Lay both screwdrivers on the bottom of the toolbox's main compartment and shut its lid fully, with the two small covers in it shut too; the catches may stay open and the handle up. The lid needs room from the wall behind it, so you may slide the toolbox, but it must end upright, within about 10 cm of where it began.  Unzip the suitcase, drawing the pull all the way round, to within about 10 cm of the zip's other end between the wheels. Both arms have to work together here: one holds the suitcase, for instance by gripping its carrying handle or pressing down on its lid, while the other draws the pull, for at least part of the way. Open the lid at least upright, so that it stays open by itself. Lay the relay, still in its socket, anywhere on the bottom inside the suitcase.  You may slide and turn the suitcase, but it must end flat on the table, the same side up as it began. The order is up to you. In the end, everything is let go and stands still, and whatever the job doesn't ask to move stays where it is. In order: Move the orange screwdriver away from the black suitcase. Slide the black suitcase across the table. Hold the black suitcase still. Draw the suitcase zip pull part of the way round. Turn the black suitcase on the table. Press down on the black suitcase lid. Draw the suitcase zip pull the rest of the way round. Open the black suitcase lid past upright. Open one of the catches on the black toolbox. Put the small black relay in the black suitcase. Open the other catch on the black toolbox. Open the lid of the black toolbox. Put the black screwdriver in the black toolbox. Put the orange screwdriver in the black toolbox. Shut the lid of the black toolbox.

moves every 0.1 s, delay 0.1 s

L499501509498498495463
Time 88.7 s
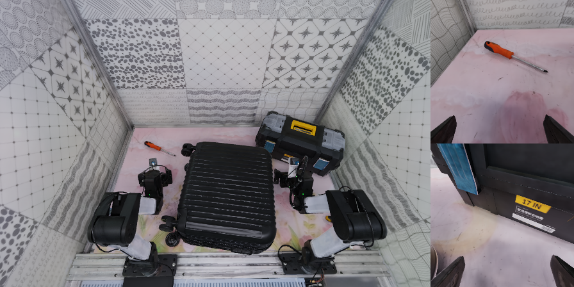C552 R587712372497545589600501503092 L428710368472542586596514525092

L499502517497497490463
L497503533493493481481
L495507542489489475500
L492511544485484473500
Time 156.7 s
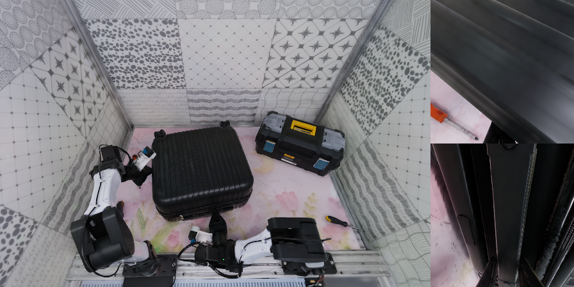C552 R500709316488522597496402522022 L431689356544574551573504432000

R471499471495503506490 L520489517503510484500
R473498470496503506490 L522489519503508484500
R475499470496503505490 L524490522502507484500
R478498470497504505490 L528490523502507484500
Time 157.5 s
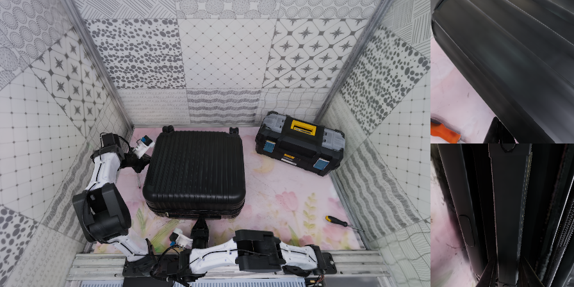C552 R487709311502521598501402521022 L429688370548572550571501430000

R503500484497501500490 L520496504500505490500
R508501488496501498490 L512497503501503492500
R510503491496502496490 L505498505501501494500
R510503492496502496490 L505499504501501495500
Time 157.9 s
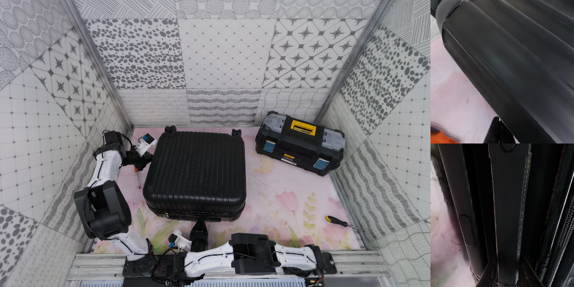C552 R487709309504521598501402521022 L431688371550571550570500429000

R509503492496501496490 L505499503501501495500
R509503492496501496490 L505499502501501495500
R509503492496501496490 L505500502500501495500
R509503492496501496490 L506500501500502495500
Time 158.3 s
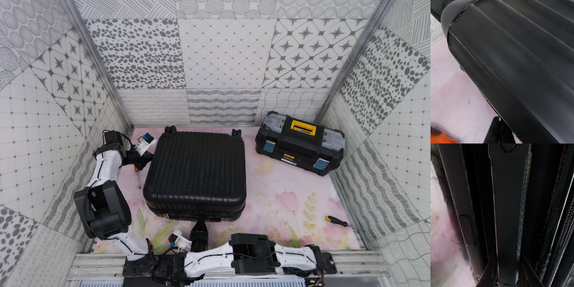C552 R487709309504521598501402521022 L431688372550570551571501429000

R509503492496501496490 L506500500500502495500
R508503492496501496490 L505500500500501495500
R509503492496501496490 L504500500500501496500
R508503492496501496490 L504500500500501497500
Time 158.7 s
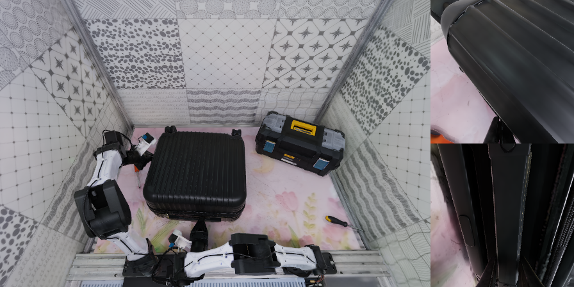C552 R487709309504521598501402521022 L431688372551569551571500429000

R509503492496501496490 L504500499500501497500
R509503492496501496490 L504499499
R508503492496501496490 L504500499
R508503492496501496490 L504500499
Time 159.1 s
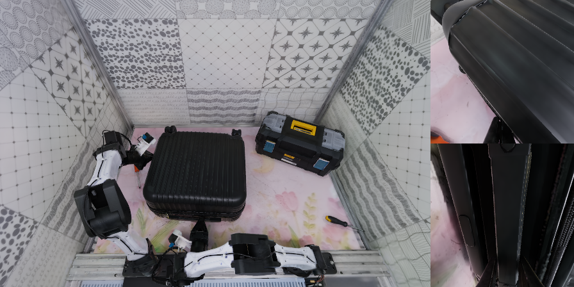C552 R487709309504521598501402521022 L431688373552569551571499429000

R508503492496501496490 L503500499
R508503493496501496490 L503500499
R507503493496501496490 L502500499
R507503493496501496490 L502501499
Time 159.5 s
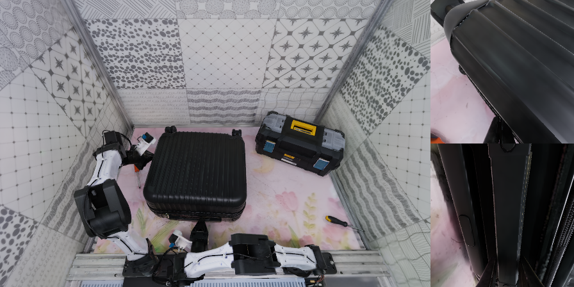C552 R488709309504521598501402521022 L431688373553568551570498429000

R507503493496501496530 L497490499
R507503493496501496530 L493479500
R504502484496500498525 L492455498499499502500
R500498480498500499500 L491437494499496504500
R501490481497501504474 L512437482497492512500
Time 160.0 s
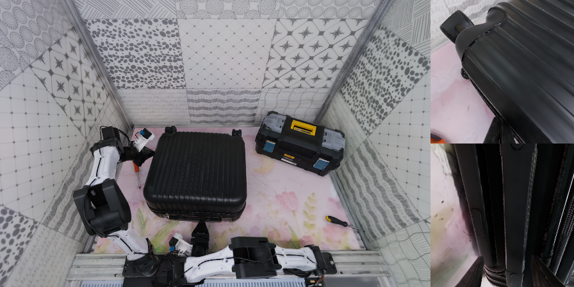C552 R488710304504526597506403526050 L431676374555566551570498428000

R503486484497501508474 L533446471494488519500
R505486492493502517486 L555464464491487524500
R502481499490503529500 L558474466492485527500
R491477502488503540500 L550486471491478517500
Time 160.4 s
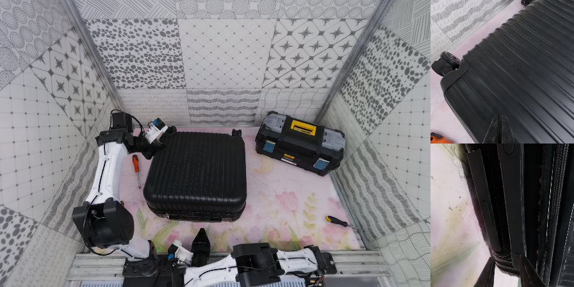C552 R490709298502533595520407532025 L456661365548575547566504425000

R479477502487502547500 L542493474489471508500
R467485504488501548500 L539494479490467501500
R461490505489500548500 L540493483491465499500
R449491508491500549500 L529497493496470502500
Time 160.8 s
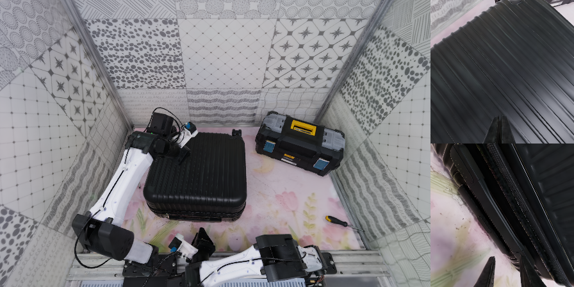C552 R486703297488543590556428542025 L477660356542581540573496432000

R442488512492500550500 L516501503502474506500
R434485517494501551500 L496510514505478508500
R432482520496501551500 L485518520507481508500
R442482520499502544500 L480521520507485507500
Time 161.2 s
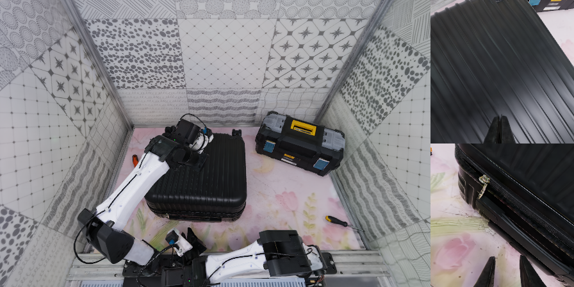C552 R468703298466541584584473547025 L490664350536585539582491444000

R454490519501502534500 L481518519508488506500
R472495515502501520500 L483507519511491505500
R484493512503501512500 L484501518512492504500
R492491511503501506500 L483501517511492504500
